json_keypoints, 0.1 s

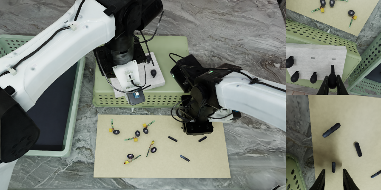R 242 -164 27, 0 1 -100, -100 -6 0, 30. L 334 22 152, 6 -1 -100, -34 94 -3, 14. Camera 4 9 712, 43 -6 -90, -3 -100 6
{"right": {"points": [242.8, -165.3, 147.1, 267.3, -162.4, 27.0, 217.4, -165.5, 27.2]}, "left": {"points": [326.3, 23.4, 272.2, 328.0, 37.6, 151.9, 339.3, 6.1, 153.0]}}

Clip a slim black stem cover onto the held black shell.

{"right": {"points": [241.7, -166.2, 141.7, 266.2, -164.6, 21.7, 216.3, -167.1, 21.8]}, "left": {"points": [326.4, 23.4, 272.1, 330.4, 31.4, 152.0, 337.2, 12.6, 152.6]}}
